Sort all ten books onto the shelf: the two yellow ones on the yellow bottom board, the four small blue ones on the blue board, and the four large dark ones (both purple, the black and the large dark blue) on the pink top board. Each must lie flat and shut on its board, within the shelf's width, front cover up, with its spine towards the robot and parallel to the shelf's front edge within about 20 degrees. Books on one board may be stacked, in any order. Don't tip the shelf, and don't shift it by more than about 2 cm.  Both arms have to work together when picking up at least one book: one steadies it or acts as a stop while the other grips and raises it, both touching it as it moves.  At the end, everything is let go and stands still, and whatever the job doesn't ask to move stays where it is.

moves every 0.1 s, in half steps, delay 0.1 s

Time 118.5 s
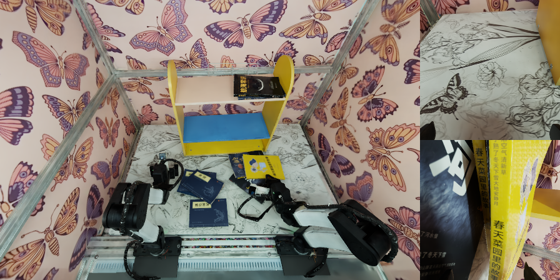C550 R573708353496547588503412547055 L439702376483540590598511514094

R490480544506496499500
R487476549506496499500
R487478549506494499500
R489482538504494498500
R490486527504496498500
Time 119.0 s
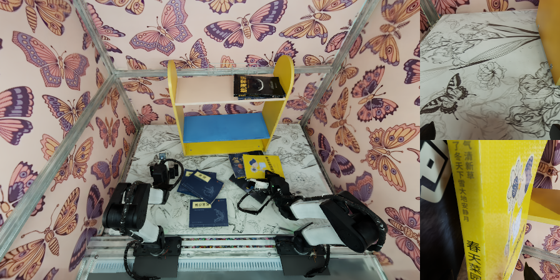C550 R573708360497547588504412547055 L439702376483540590598511514094

R490488515504496498500
R492490512
R492490509502496497460
R492492509502496497460
R493492507502496497463
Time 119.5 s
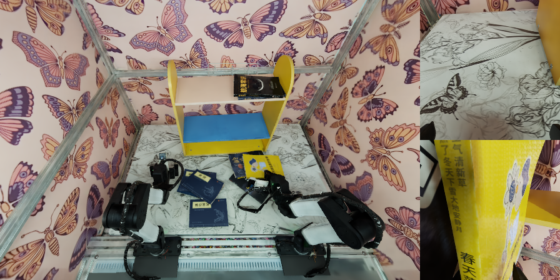C550 R573708362496547588504412547037 L439702376483540590598511514094

R493500503499496497480
R498520489492496495484
R501544477482496491487
R502534471488496492487
R503522466495498492487
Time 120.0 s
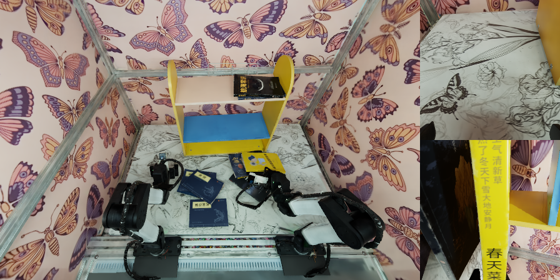C550 R572701366496538592506408538014 L439702376483540590598511514094

R502498471505498492490
R503472478513498492490
R503444485522500493490
R503420492529502495490
R502426497527504499490
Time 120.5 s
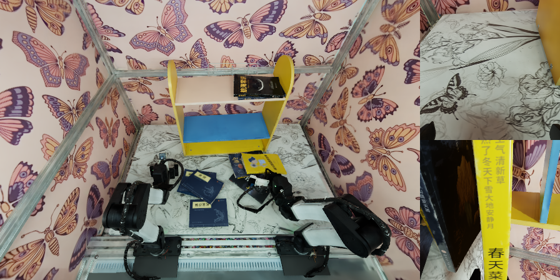C550 R572698362495534594503406534013 L439702376483540590598511514094

R504446501522504500490
R504468501514504500490
R503476499512504500490
R503476499511504502490
R503476499511504502490
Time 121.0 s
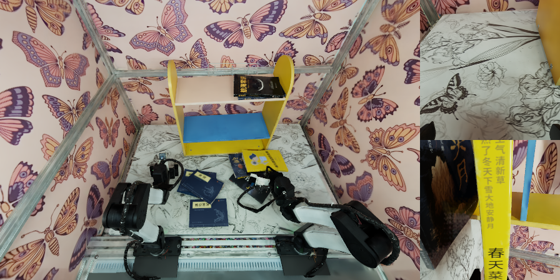C550 R572693362496528596501404528013 L439702376483540590598511514094

R502476501509502504490
R502478501509502504490
R499480502508502505490
R499488502505500503490
R500496500
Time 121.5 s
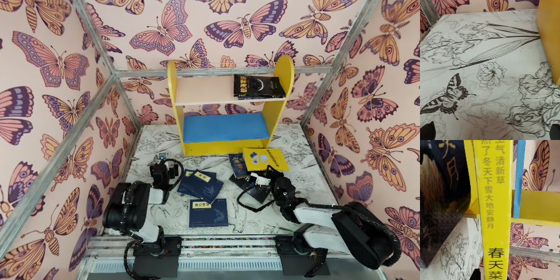C550 R572691362497524597502403524013 L439702376483540590598511514094

hold
hold
hold
hold
R469492504
R440484504
